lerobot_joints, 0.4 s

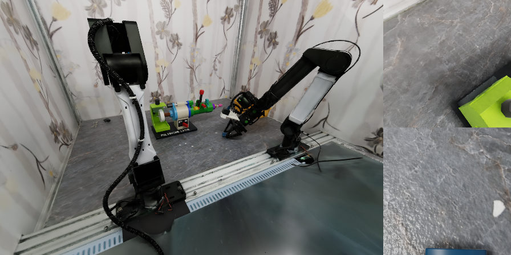R joints 21 76 18 4 -29 -29, 217 -129 19, 29 64 -71, 88 -47 -6, 52. L joints 6 100 99 -54 32 29, 444 262 259, 54 -45 -71, -59 -80 7, 35. Camera -328 326 430, 80 -37 -48, -42 -91 0
{"right_j1.pos": 21.5, "right_j2.pos": 76.1, "right_j3.pos": 18.3, "right_j4.pos": 3.5, "right_j5.pos": -29.1, "right_j6.pos": -29.3, "right_grip.pos": 55, "left_j1.pos": 5.7, "left_j2.pos": 99.6, "left_j3.pos": 99.3, "left_j4.pos": -53.7, "left_j5.pos": 31.6, "left_j6.pos": 28.8, "left_grip.pos": 37}

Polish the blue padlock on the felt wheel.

{"right_j1.pos": 23.3, "right_j2.pos": 80.0, "right_j3.pos": 18.1, "right_j4.pos": 10.2, "right_j5.pos": -27.0, "right_j6.pos": -26.9, "right_grip.pos": 56, "left_j1.pos": 5.7, "left_j2.pos": 99.7, "left_j3.pos": 99.3, "left_j4.pos": -53.7, "left_j5.pos": 31.6, "left_j6.pos": 28.8, "left_grip.pos": 38}
